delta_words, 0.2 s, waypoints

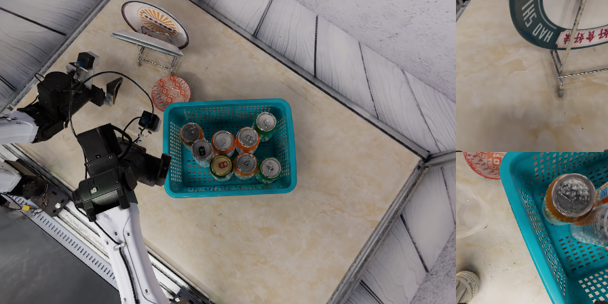R -184 744 134, 15 89 44, 93 3 -36, 76. L -360 875 395, 41 48 77, 87 6 -50, 88. Camera 960, 0 98 18, 100 0 0

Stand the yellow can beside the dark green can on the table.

R right 42 down 12 near 14 tipnear 5 cw 7 tipleft 1 open 1 L right 0
